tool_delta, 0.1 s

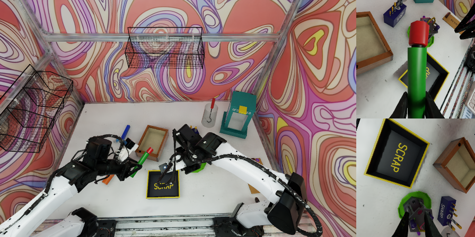R 10 688 329, -34 92 19, -40 -33 85, 22. L -166 694 322, 69 63 34, 63 -30 -72, 20. Camera 874, 0 77 64, 100 0 0

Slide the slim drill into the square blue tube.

R460499492499490531499 L497472519506484479480
